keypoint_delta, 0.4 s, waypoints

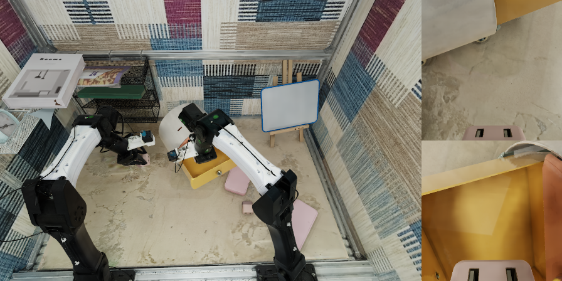R -39 662 469, -16 95 28, -33 -32 89, 41. L -250 695 480, 55 83 12, 17 3 -98, 41. Camera 889, 0 78 63, 100 0 0

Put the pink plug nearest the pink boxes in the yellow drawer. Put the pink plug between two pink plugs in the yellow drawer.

R490540521493495506493510465 L498506501501496514508500474
